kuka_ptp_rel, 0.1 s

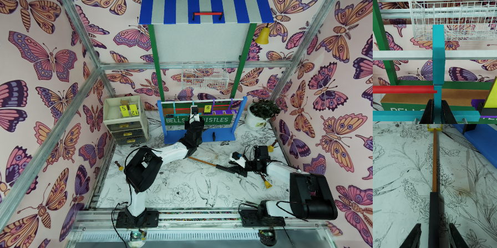R joints -2 81 28 -15 -50 -62, 251 -186 69, 28 76 -59, 94 -34 1, 30. L joints -44 111 73 38 -47 0, 471 26 277, 100 6 0, 6 -100 0, 6. Camera -115 62 903, 63 0 -78, -1 -100 -1

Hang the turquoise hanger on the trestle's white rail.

L: PTP_REL {A1 0.78, A2 1.29, A3 1.79, A4 -0.39, A5 0.37, A6 0.10}
L: GRIP(0.0)
